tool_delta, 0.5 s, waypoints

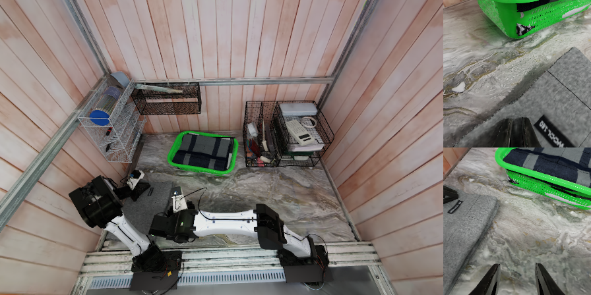R -171 734 305, -17 60 78, 97 -2 23, 36. L -400 840 451, 61 52 60, 70 -1 -71, 9. Camera 887, -1 77 64, 100 1 0

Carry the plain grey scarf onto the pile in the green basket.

R501496501500500500499 L539505482522499486491
